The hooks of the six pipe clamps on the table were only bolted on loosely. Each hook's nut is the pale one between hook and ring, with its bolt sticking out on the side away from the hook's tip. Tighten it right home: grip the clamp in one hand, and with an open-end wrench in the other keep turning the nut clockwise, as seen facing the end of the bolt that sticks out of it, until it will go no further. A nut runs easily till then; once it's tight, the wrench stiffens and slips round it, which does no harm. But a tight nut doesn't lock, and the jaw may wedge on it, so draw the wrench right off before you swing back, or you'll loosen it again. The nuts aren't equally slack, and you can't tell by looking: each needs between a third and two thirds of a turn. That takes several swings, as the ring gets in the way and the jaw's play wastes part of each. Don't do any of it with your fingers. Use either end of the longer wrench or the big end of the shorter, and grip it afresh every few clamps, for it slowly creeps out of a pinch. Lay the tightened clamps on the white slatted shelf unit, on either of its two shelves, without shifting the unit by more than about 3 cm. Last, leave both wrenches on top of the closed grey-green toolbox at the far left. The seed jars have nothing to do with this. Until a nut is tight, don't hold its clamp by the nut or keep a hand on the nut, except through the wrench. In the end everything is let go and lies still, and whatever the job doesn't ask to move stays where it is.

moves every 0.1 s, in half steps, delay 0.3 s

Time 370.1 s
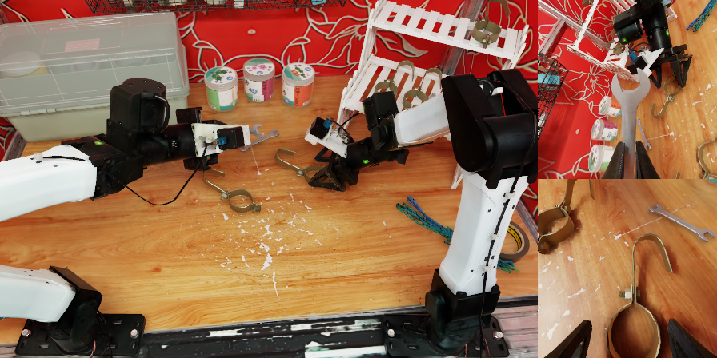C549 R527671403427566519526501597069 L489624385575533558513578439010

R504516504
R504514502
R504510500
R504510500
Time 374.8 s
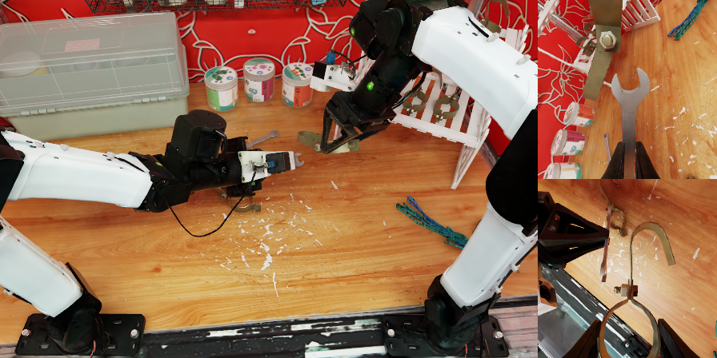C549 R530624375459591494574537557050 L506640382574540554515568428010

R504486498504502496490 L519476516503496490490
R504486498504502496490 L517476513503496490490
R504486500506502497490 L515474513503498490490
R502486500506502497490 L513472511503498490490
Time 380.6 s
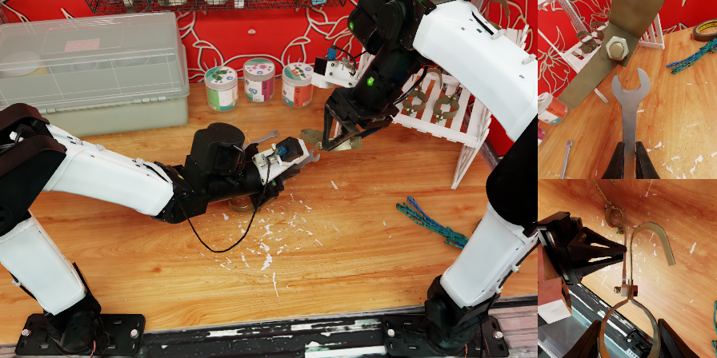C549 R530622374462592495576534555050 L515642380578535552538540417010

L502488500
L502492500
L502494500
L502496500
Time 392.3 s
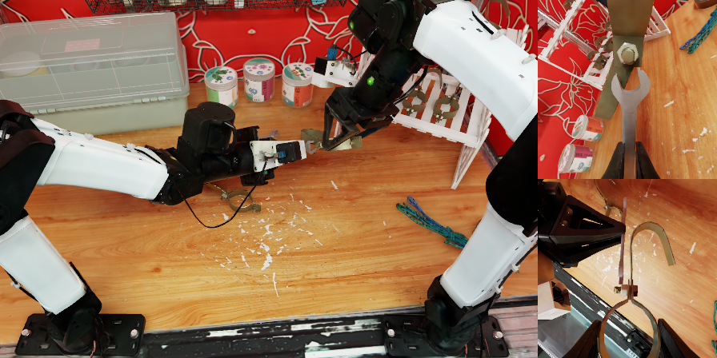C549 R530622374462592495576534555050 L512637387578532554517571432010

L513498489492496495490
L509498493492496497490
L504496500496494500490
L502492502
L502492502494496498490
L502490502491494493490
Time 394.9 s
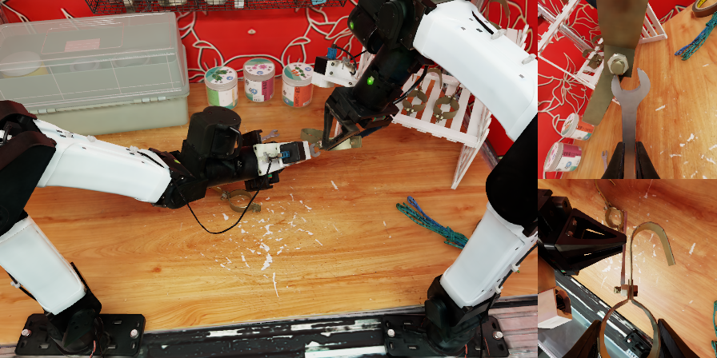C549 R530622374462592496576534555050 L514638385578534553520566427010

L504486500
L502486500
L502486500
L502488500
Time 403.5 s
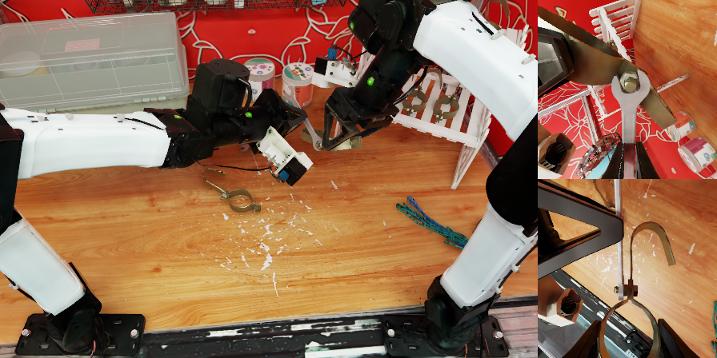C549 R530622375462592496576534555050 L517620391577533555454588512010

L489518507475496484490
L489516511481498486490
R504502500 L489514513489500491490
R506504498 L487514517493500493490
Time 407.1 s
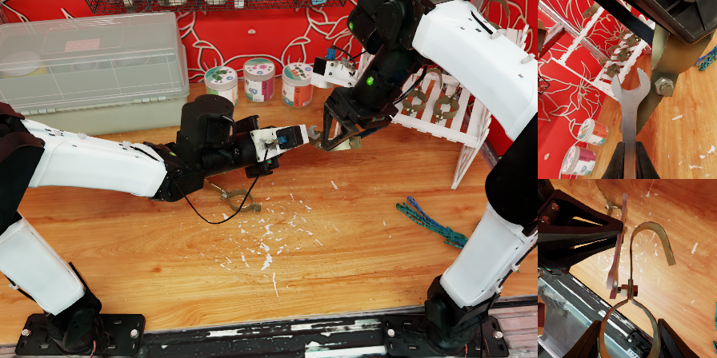C549 R530622374462592495576535555050 L514630387579526556526568432010

L499528492495502508490
R496498502 L500514494
R496498502 L500508496
R494498502 L498504498
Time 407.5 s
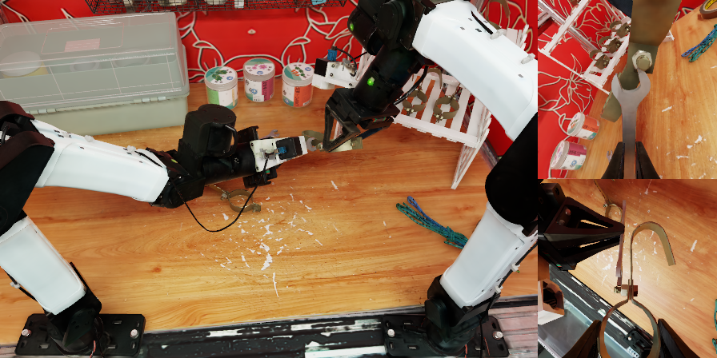C549 R531622374463593494576534555050 L513636386578531555523566429010

R496498502
R496498500
hold
L500496502
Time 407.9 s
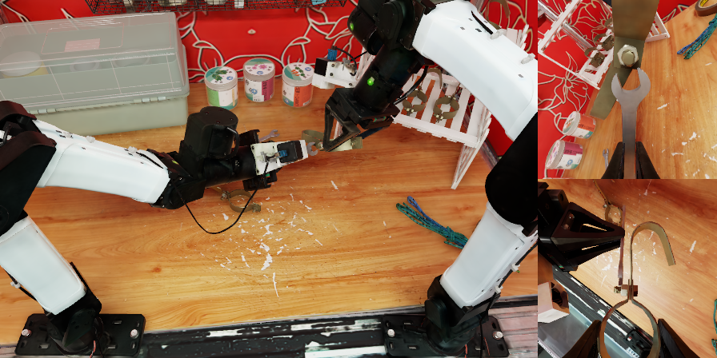C549 R531622374463593495576534555050 L513638385578533554522566428010

L500496502
L500496502
L500496502
L500496502
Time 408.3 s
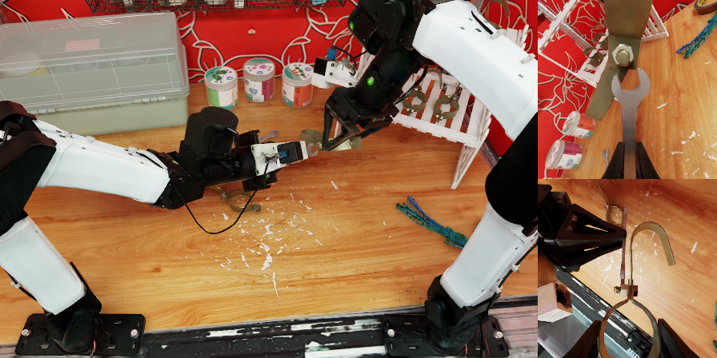C549 R530622374462592495576535555050 L513638385577534553521566428010

hold
L506492498502502498490
L510486497504502500490
L510484499
L508482499
L506480502498498496490
L506478504495496492490
L508476505489494487490
L507474507487492485490
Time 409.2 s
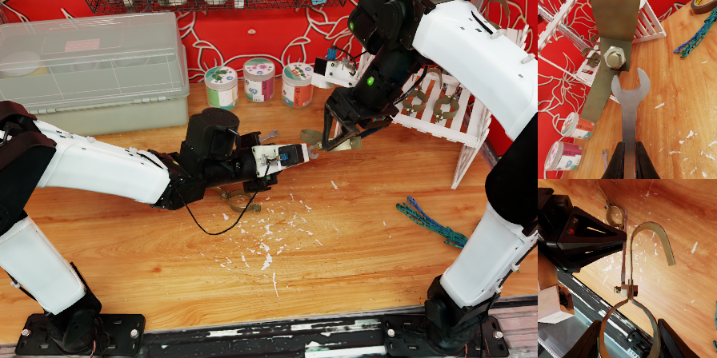C549 R530622374462592495576535555050 L513639384578535553519566428010

L507474507499498492490
L507474507510502499490
L507474507520506506490
L507476507525508510490
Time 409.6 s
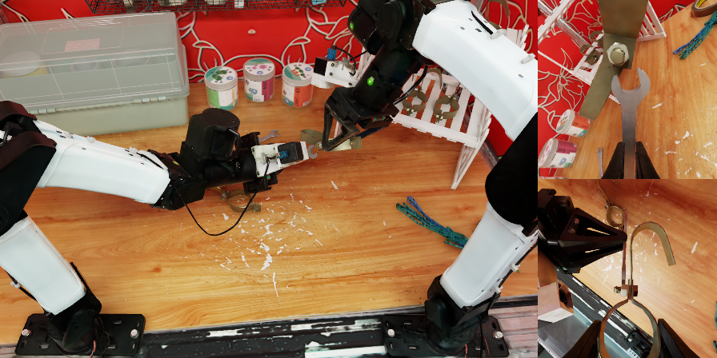C549 R530622374462592495576535555050 L513639384577535552522562425010

L507474507514504501490
L507472507501498492490
L507472507491494485490
L507472507485492483490
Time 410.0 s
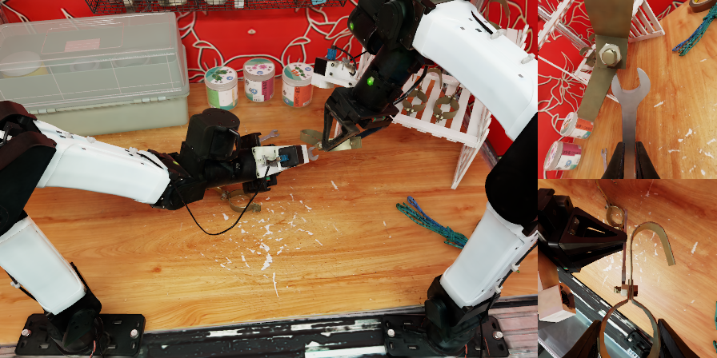C549 R530622374462592495576535555050 L513639384577535552518567428010

L510472505495496490490
L510470505504500496490
L510470505508500497490
L510470505508500497490
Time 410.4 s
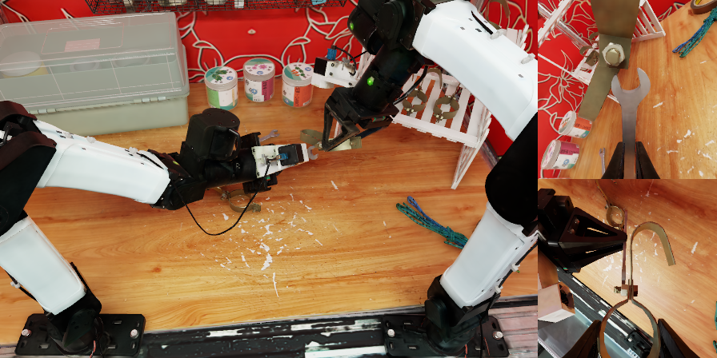C549 R530622374462592495576535555050 L513639384577535552520565427010

L508470505506500497490
L507470507506500497490
L507470507506500497490
L507470507504500494490
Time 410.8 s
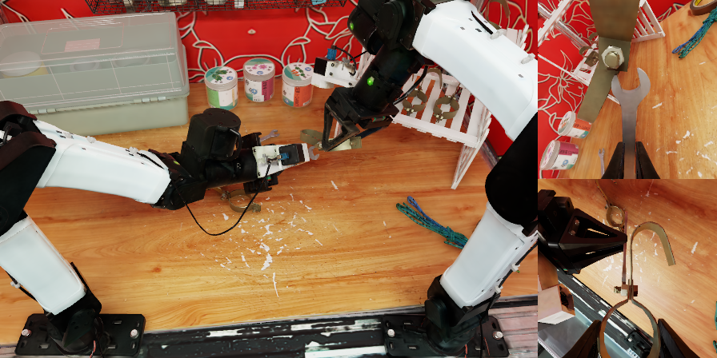C549 R530622374462592495576535555050 L513639384578536552520565426010

L505474506504498494490
L502482502
L502486500
L502486500
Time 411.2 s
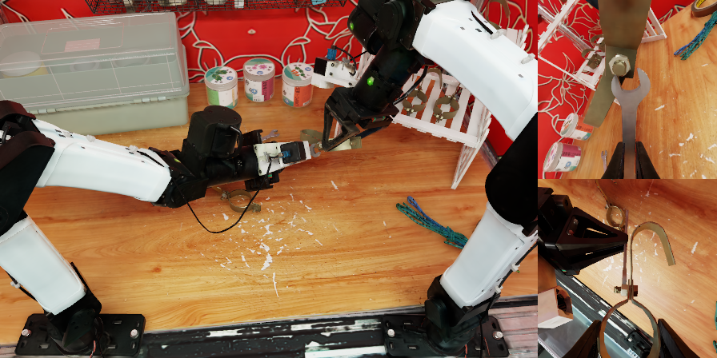C549 R530622374462592495576535555050 L514638385578535553520565427010

L502488500
L500492500
L500496502
hold
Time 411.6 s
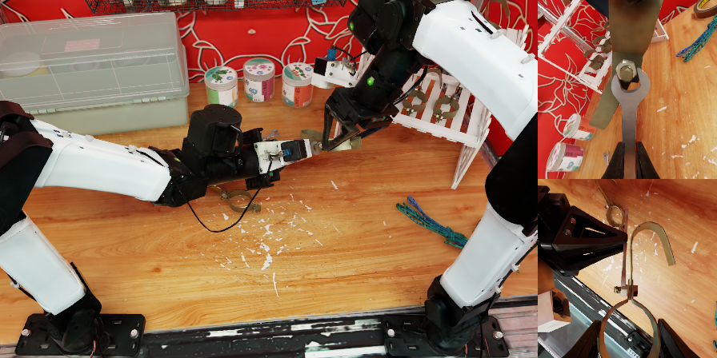C549 R530622374462592495576535555050 L514636385578534553521566428010

hold
L502498500496498498490
L504496498494498496490
L506494495492498495490
L508494495493496493490
L504494496496498498490
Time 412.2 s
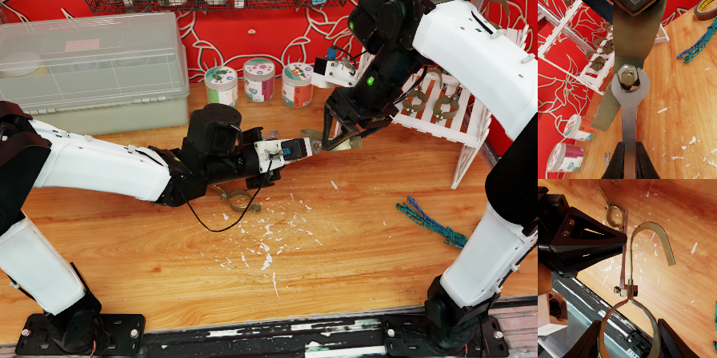C549 R530622374462592495576535555050 L515636385578533553522565428010

L502492500502500502490
L502488504511504507490
L499486508519508512490
L499482512529512518490
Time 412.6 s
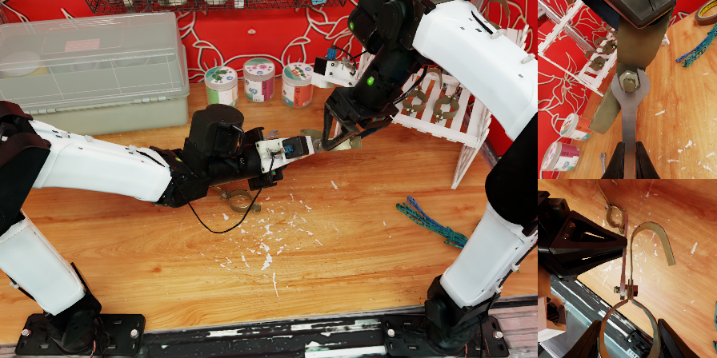C549 R530622374462592495576535555050 L515635384578533553524563426010

L499478514536516523490
L499474514542518526490
L499472512546520528490
L501472512548522530490
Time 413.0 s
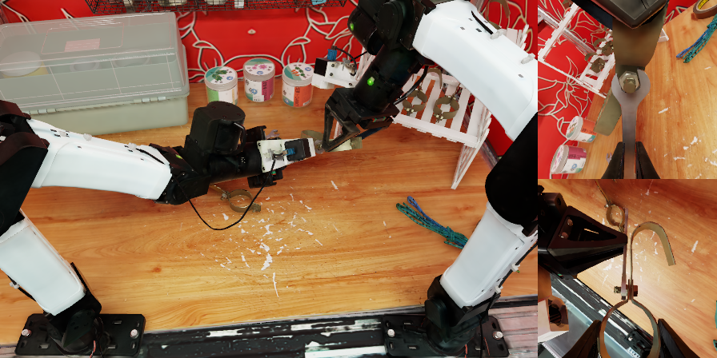C549 R531622374462592494576535555050 L515635385577534553518569430010

L501472510548524530490
L503474508540522525490
L504478504534518521490
L504484500523514514490
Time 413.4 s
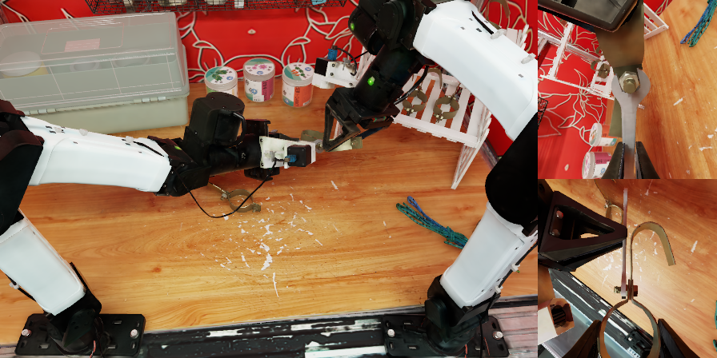C549 R531622374462592494576535555050 L515632387577534554503583444010

L502490496515510509490
L502492496508508505490
L502494494506508502490
L502496494504506502490
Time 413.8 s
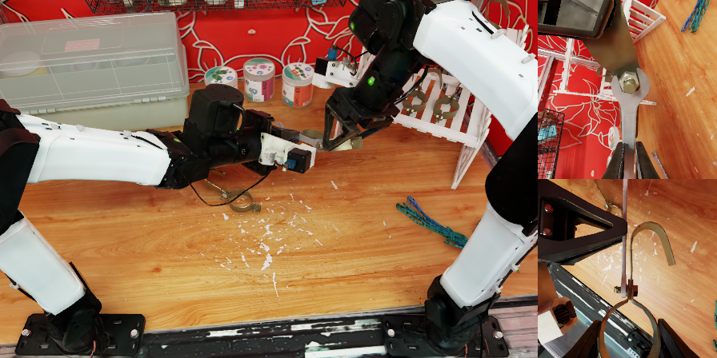C549 R531622374462592495576535555050 L515629389577533555492590457010

L502496494502506502490
L502496494502506500490
L502498494
L504498494
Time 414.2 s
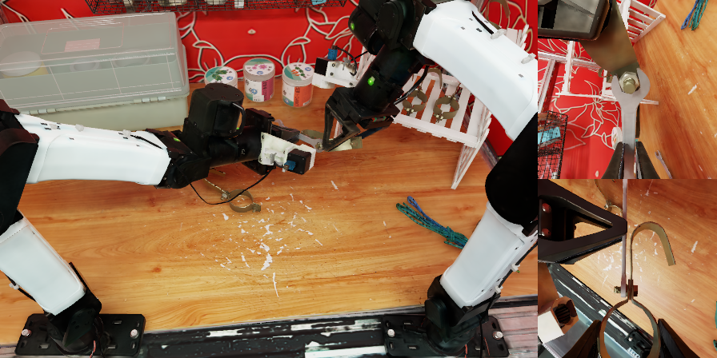C549 R531622374462592494576535555050 L515629389577533555490591459010

L504500494
L504500494
L502500496
hold
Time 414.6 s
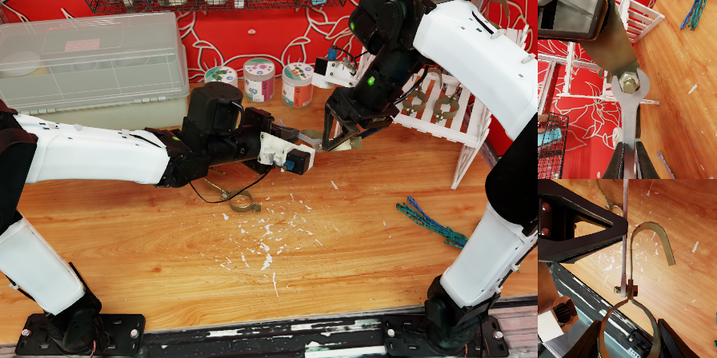C549 R530622374461592494576535555050 L515629389577533554489591460010

L502496500506504504490
L502492500511506509490
L504486504523510516490
L504480504532514523490
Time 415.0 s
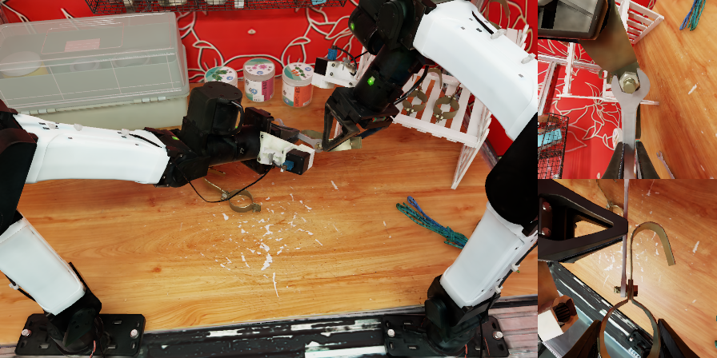C549 R530622374461592494576536555050 L515628389578533554489591460010

L506478504540516527490
L506476504544516530490
L508474503544518532490
L508476501546518532490
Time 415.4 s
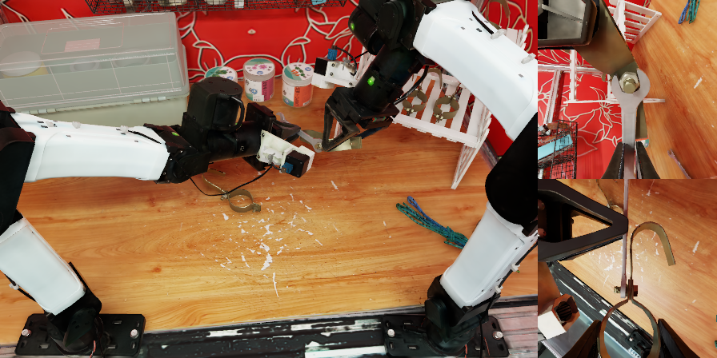C549 R530622374461592494576536555050 L515627389578533553481594471010

L510476499546518532490
L510476497546518532490
L508482495538514529490
L506486495530512525490
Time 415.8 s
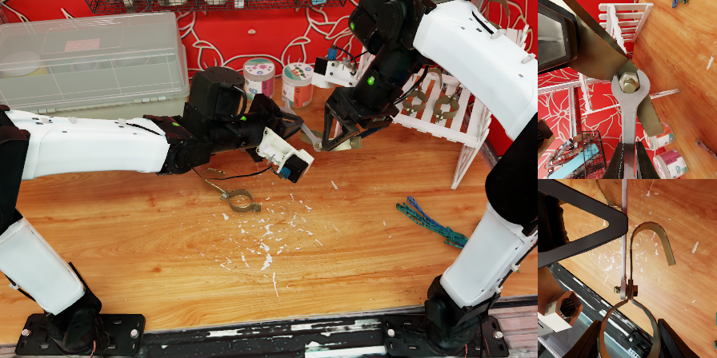C549 R530622374461592494576535555050 L516623390578532553466594494010

L500498498513504513490
L496506502498498502490
L490514505483492493490
L485522509473488486490
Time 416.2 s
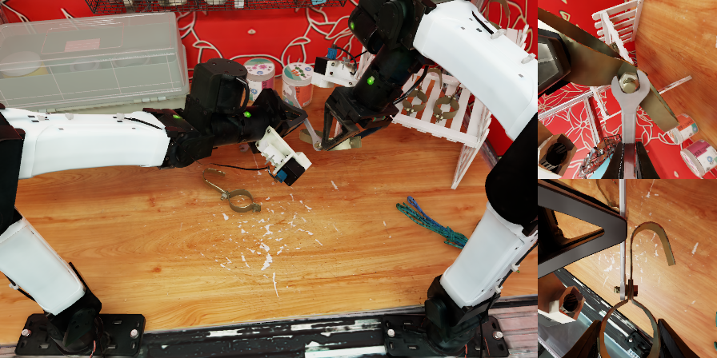C549 R530622374461592495576535555050 L518619390579532553455588514010

L485522511473490486490
L485518513479490488490
L482516519487492491490
R500500496 L480516524490492495490
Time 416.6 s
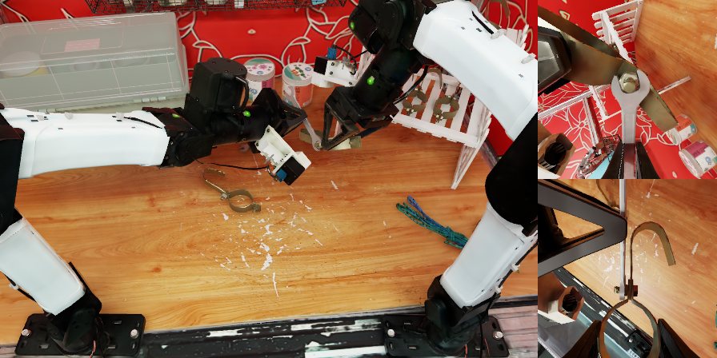C549 R530622374461592495576535555050 L517620391579532552457590510010

R500500494 L478516526492492497490
R501502492 L478516526494490500490
R501502492 L480516522494488500490
R501502490 L482518519494488500490
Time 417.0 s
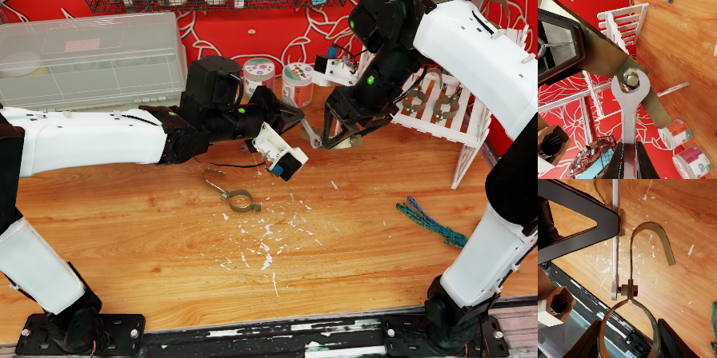C549 R530622375462592497576534555050 L516620391581532550461592505010

R501502492 L480522518488486495490
R498502494 L477526516483484493490
R500502494 L475536514473478486490
R498500496 L475544510465476481490
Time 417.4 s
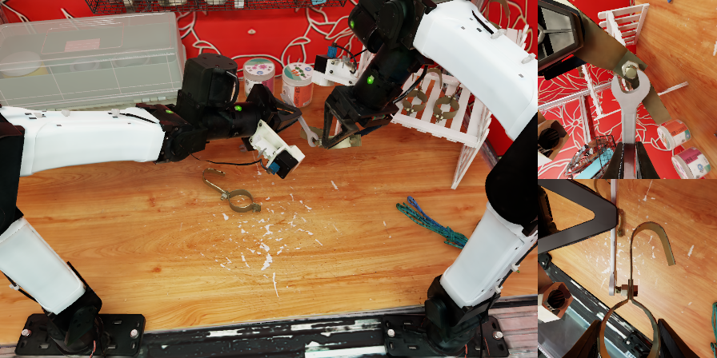C549 R530622375462592497576534556050 L515620392581532549461592504010

L478554504456474478490
R496500502 L480560504450472476490
R496500502 L480560502448472474490
R496500502 L482560499448470474490
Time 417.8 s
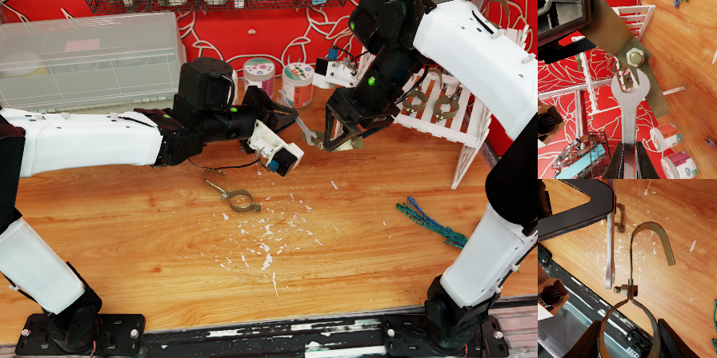C549 R531622374463593495576534555050 L514621392581530549469595493010

L484560497448470474490
L486558495448470474490
L488556495448470474490
L491556493448470476490
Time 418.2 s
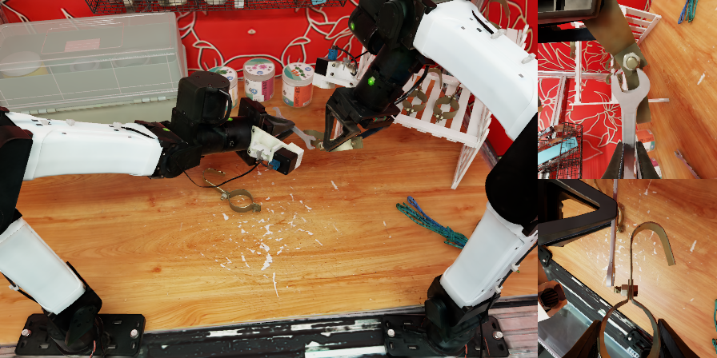C549 R531622374462592494576534555050 L512626391581530549483594470010

L490548499459474483490
L488548499463474485490
L488548501465474487490
L488552499465476489490
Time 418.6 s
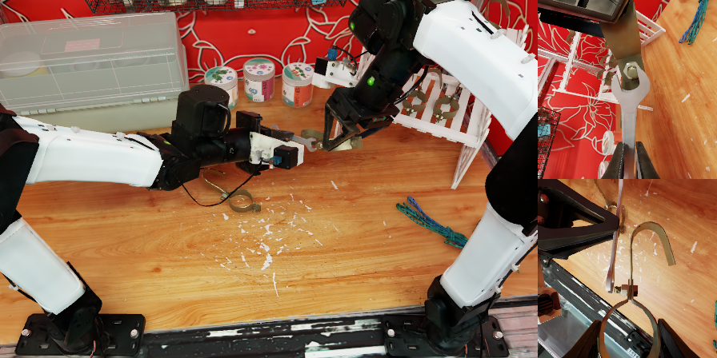C549 R531622374462592495576535555050 L513630388582530549499586449010

L488548503472478494490
L488548503472478494490
L490550503470476494490
L492552501470478496490
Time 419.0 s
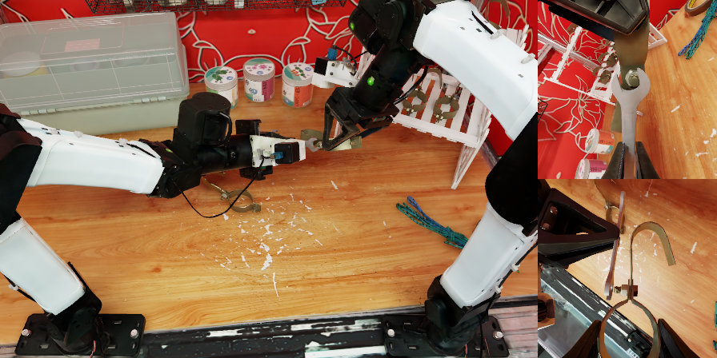C549 R530622374462592495576535555050 L513631386582529549510578438010

L490550505476480498490
L487550509482482503490
L485552513486482505490
L485552511489484507490
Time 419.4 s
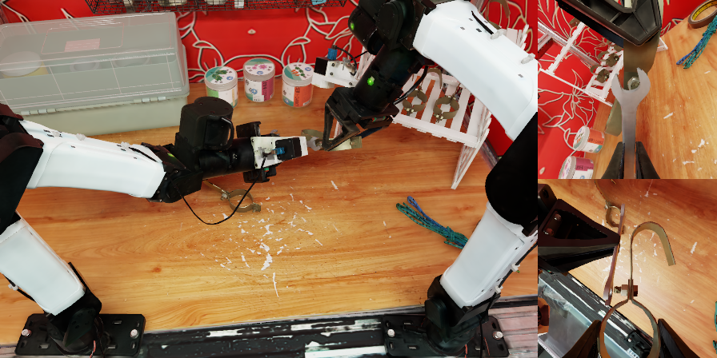C549 R530622374462592495576535555050 L514631384583528549517571431010

L485552511489486509490
L485554511491486511490
L487548511491488509490
L489534507493490507490
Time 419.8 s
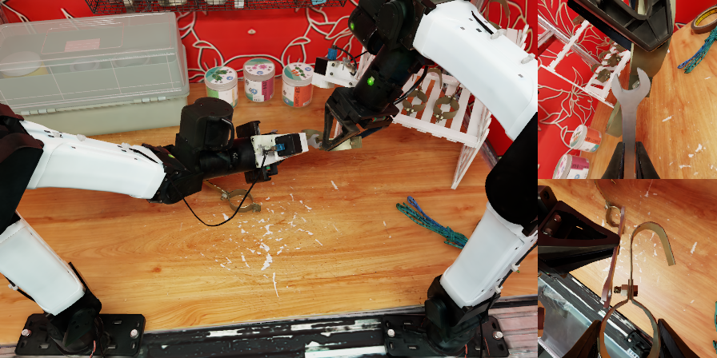C549 R530622374462592495576535555050 L515631384582527550520568429010

L491524507496492506490
L496508504
hold
hold
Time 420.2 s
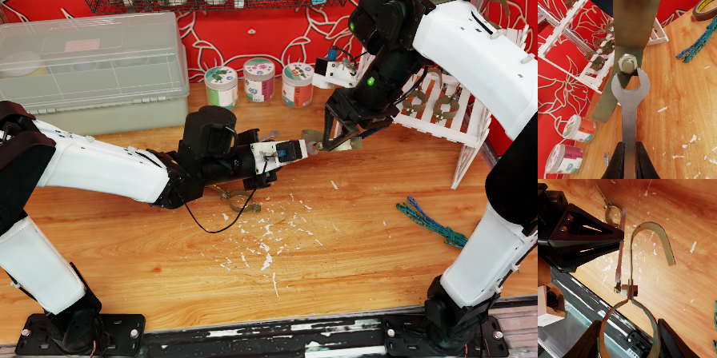C549 R531622374462592495576535555050 L513637385579532553522566428010

L502500496
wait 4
L506494498506504504490
L512488497511506507490
L512484499511506507490
L510478503510504505490
L507476509502500498490
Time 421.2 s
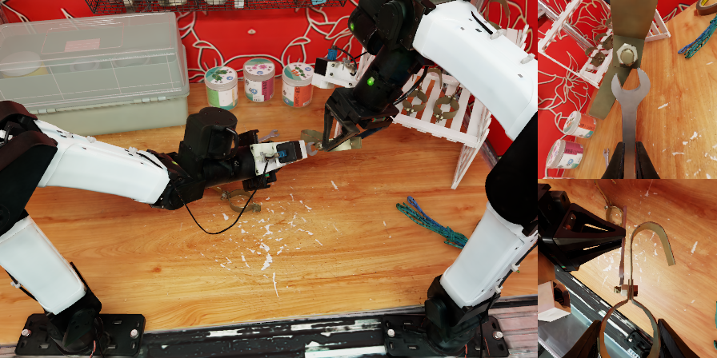C549 R530622374462592495576535555050 L513638386578533554522566428010

L507474509499498492490
L507474509493496489490
L505474508489494487490
L505474508500498494490
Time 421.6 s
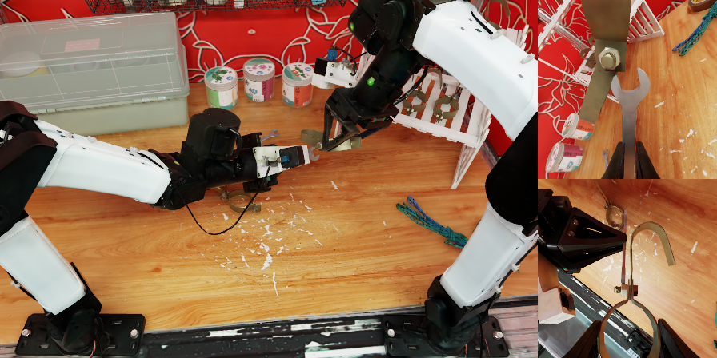C549 R530622374462592495576535555050 L513639384578535552518567428010

L507472509514502501490
L505472508524506506490
L505472508527508510490
L505472508516504501490
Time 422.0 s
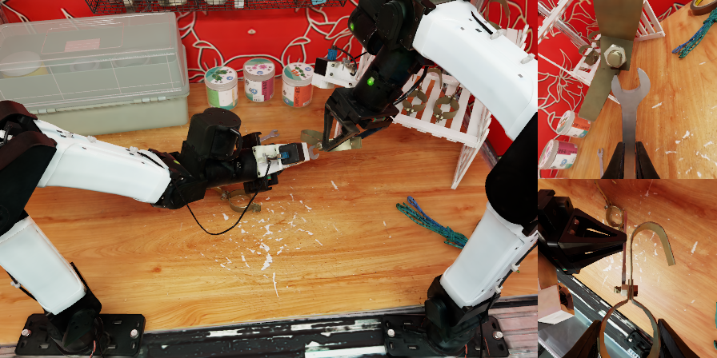C549 R530622374462592495576535555050 L513639384577536552520564426010

L507470509504498494490
L507470509495494488490
L507470509487492483490
L507468509497496490490
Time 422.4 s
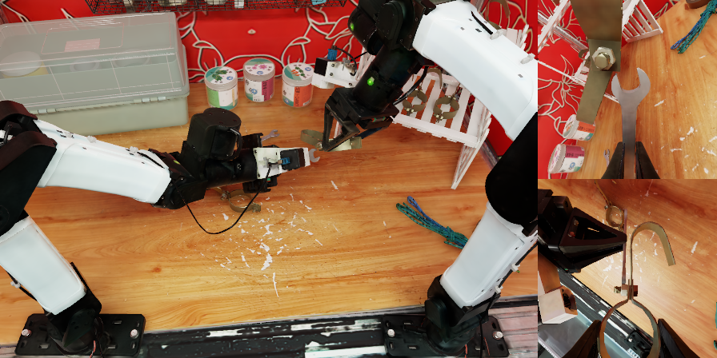C549 R530622374462592495576535555050 L513639384577536552515569429010

L509468509508500497490
L507468509512502499490
L507468509512502499490
L507468509510500497490
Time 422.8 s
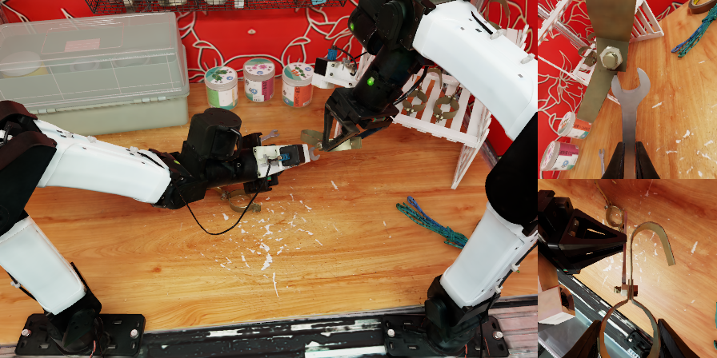C549 R530622374462592495576535555050 L514639384577536552519565426010

L507470509508500497490
L507468509508500497490
L505468510508500497490
L505472508508500497490
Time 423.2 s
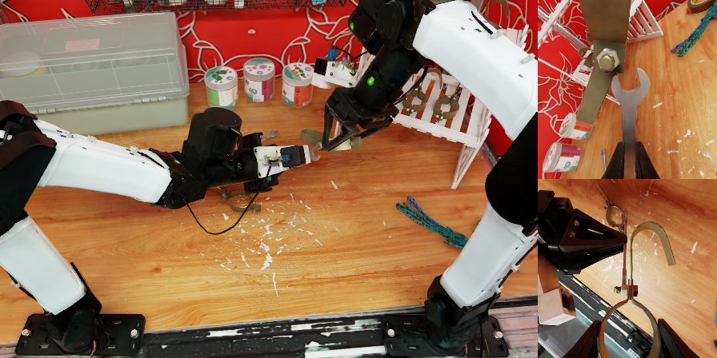C549 R530622374462592495576535555050 L514639384578536552518566427010

L503476506506500495490
L503476506506498495490
L503478506504498494490
L504478504504498494490
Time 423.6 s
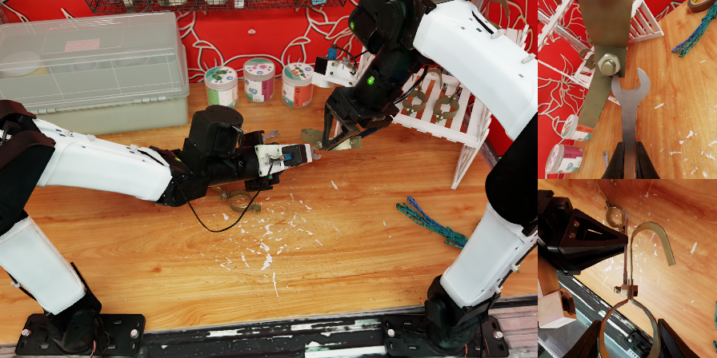C549 R530622374462592495576535555050 L514638384578536552517567428010

L504478504504500494490
L504480504504500494490
L502482502502500494490
L502482502502500494490
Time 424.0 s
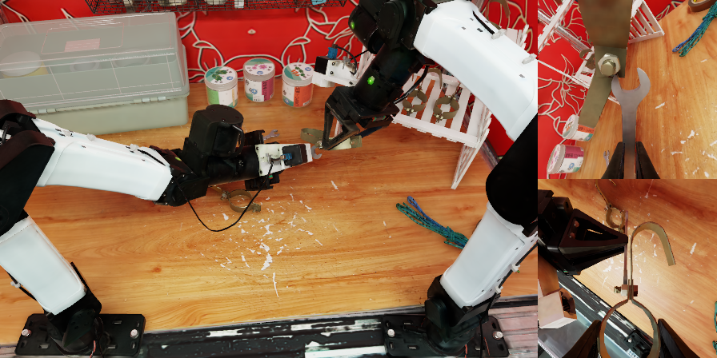C549 R530621374461592496576534555050 L514638385577536552517568428010

L502482502502500494490
L502482502502500494490
L502482502502500494490
L504482502502500494490
L504482500502500494490
L504484502502500494490
L504484502502500494490
L502484502
L504484500
L504486500
L504486500
L502486502
L502486502
L504486502
L504486500
L504486500
L504486502
L502488502
L504488502
L504488500
L502490502
L500494504
L496498504
L496502504
L494508503
R502504498 L492510503
R504504496 L492514501
R504504494 L494516500
R507506493 L496516500
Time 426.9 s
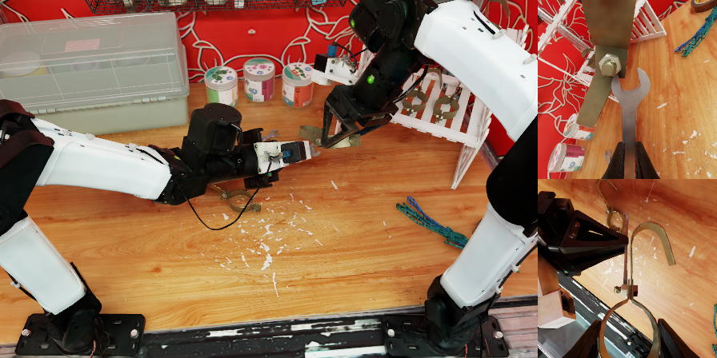C549 R530621375460592497575535556050 L514637385577535553518567428010

R509506493496500496490 L496516498
R509506493497500494490 L496516498
R509506493497500494490 L496516498
R509506493497500494490 L496516498
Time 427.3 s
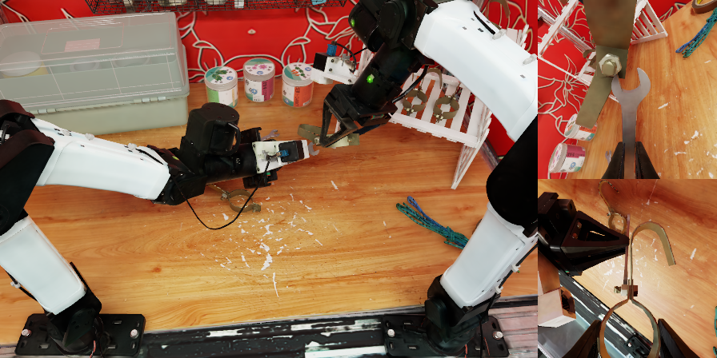C549 R529621375459591497575535556050 L513637386578534552518568429010

R509506493497500494490 L496516500
R510506495497502494490 L498516500
R508506497498500494490 L498514502
R508506497 L498514502
R508506499 L498514504
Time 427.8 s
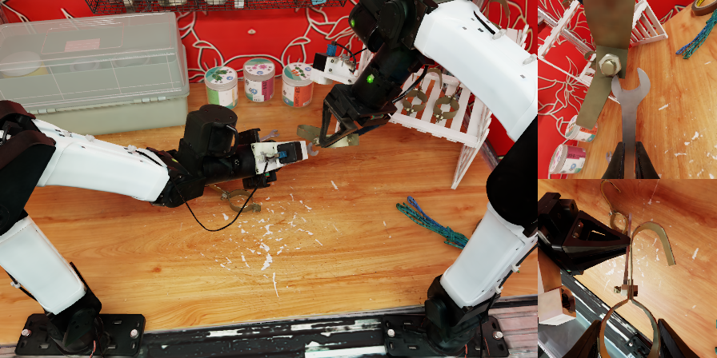C549 R529621375459591496575536556050 L513637385579533552519568429010

R506506500 L498514504
R506504500 L496512504
R504504498 L496512504
L496510504
